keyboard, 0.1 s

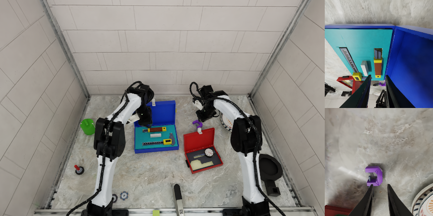R 241 830 623, -10 98 19, 87 -1 49, 29. L -70 783 553, 21 98 2, -9 -1 100, 31. Camera 886, 1 76 65, 100 -1 0

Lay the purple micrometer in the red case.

R> f2 x1 L> x1
